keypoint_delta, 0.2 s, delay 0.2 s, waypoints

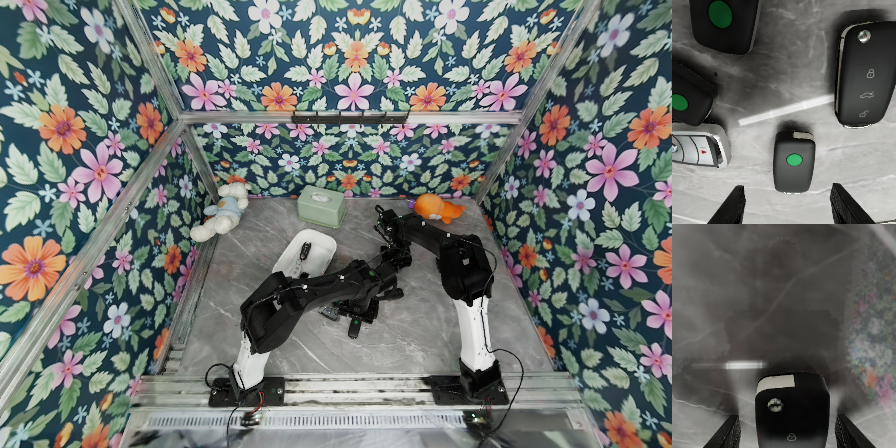R 210 882 514, 1 100 -1, 100 -1 1, 55. L 65 837 313, -2 100 -1, 96 2 -29, 55. Camera 896, 0 78 63, 100 0 0

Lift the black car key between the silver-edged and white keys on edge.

R500497500494499498503499498 L500496500507499500499500504
